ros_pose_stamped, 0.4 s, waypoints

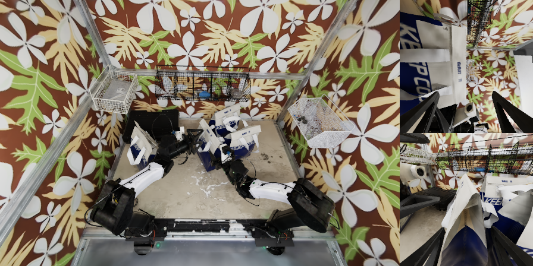R 333 -41 197, 91 40 -7, 41 -91 4, 81. L 359 50 272, 57 -82 -3, 3 -1 100, 94. Camera -108 65 889, 63 -1 -78, 0 -100 2
right_pose: {position: {x: 0.3333, y: -0.0407, z: 0.1965}, orientation: {x: -0.714, y: -0.165, z: -0.668, w: 0.128}}
right_gripper: {position: 0.0808}
left_pose: {position: {x: 0.3594, y: 0.0504, z: 0.2716}, orientation: {x: 0.683, y: 0.221, z: 0.203, w: 0.666}}
left_gripper: {position: 0.0942}

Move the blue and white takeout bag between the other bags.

right_pose: {position: {x: 0.3352, y: -0.0341, z: 0.2131}, orientation: {x: -0.695, y: -0.158, z: -0.686, w: 0.145}}
right_gripper: {position: 0.0806}
left_pose: {position: {x: 0.3594, y: 0.0504, z: 0.2717}, orientation: {x: 0.683, y: 0.221, z: 0.203, w: 0.666}}
